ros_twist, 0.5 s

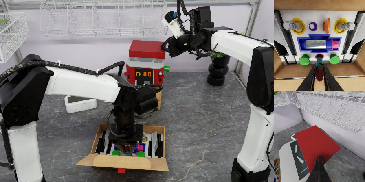R 463 -113 291, 65 62 -44, 69 -73 -1, 0. L 155 33 71, 2 -3 -100, -14 -99 3, 16. Camera -357 22 678, 81 -3 -58, -4 -100 0

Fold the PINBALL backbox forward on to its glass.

right_twist: {linear: {x: -0.001, y: 0.000, z: 0.000}, angular: {x: -0.01, y: 0.00, z: 0.01}}
right_gripper: {position: 0.000}
left_twist: {linear: {x: 0.000, y: -0.001, z: 0.000}, angular: {x: 0.00, y: 0.00, z: 0.00}}
left_gripper: {position: 0.001}
